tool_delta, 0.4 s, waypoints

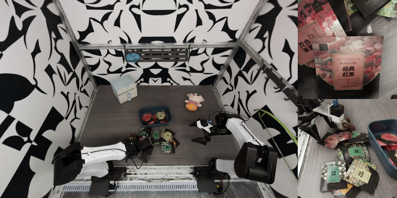R 255 699 310, -91 40 7, 7 0 100, 86. L -44 839 246, 17 94 29, 85 1 -53, 86. Camera 883, 0 78 63, 100 0 0

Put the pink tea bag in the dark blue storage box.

R500500500500500500501 L485500535500500500501
